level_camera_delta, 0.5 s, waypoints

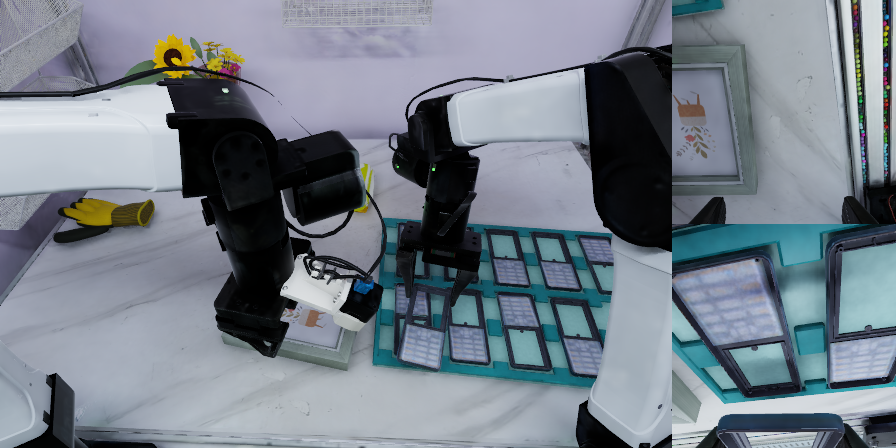R 123 481 372, -9 93 -35, 95 -2 -30, 53. L -74 405 273, 4 100 0, -27 1 -96, 60. Camera 558, -2 68 73, 100 2 0

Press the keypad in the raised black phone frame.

R572496500501492501486 L494508499498502503499
